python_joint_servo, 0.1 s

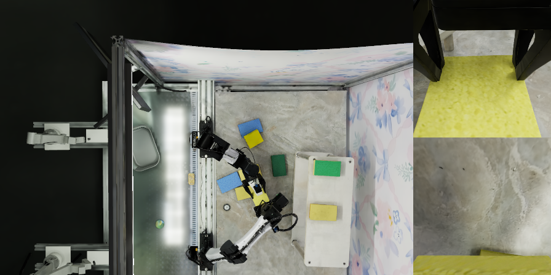R joints 44 121 115 -86 7 109, 297 -42 136, 4 -12 -99, -91 -41 1, 64. L joints -32 85 22 46 32 10, 264 31 129, 40 -88 -25, -91 -41 1, 63. Camera 5 357 2005, 0 -2 -100, 100 0 0
right.servo_j([0.776, 2.120, 2.001, -1.497, 0.120, 1.909])
right.gripper.move(0.064)
left.servo_j([-0.561, 1.491, 0.387, 0.802, 0.559, 0.169])
left.gripper.move(0.063)

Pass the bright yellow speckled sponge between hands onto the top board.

right.servo_j([0.775, 2.121, 2.002, -1.491, 0.116, 1.909])
right.gripper.move(0.023)
left.servo_j([-0.562, 1.488, 0.396, 0.794, 0.557, 0.174])
left.gripper.move(0.022)
